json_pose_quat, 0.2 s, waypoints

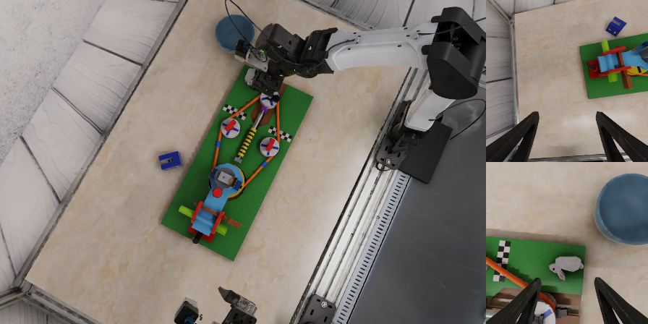R 438 -262 60, 49 5 -87, 10 -99 0, 76. L 273 299 212, 54 -1 -84, -14 -99 -8, 80. Camera 318 72 845, 6 -12 -99, -89 -46 0
{"right": {"position": [0.438, -0.262, 0.060], "rotation": [0.011, -0.966, -0.049, -0.254], "gripper": 0.076}, "left": {"position": [0.273, 0.299, 0.212], "rotation": [0.019, -0.956, 0.080, -0.282], "gripper": 0.080}}

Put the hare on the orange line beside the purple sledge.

{"right": {"position": [0.449, -0.262, 0.053], "rotation": [0.021, -0.963, -0.050, -0.266]}}
